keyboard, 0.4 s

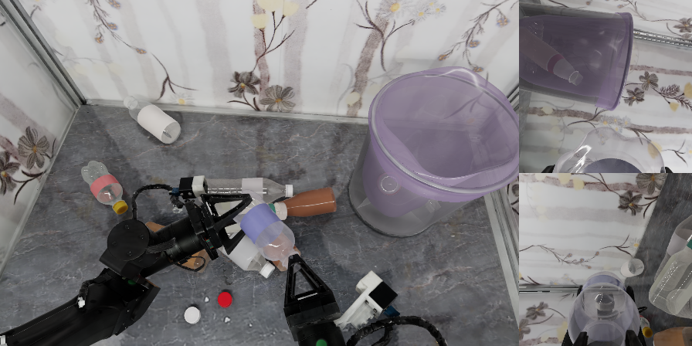R 51 500 120, -24 15 96, 14 98 -12, 23. L -26 524 220, 90 -5 43, -12 -98 14, 59. Camera 751, -1 87 49, 100 1 0

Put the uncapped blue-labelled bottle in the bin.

R> r1 x23 L> f1 s1 j1 z24
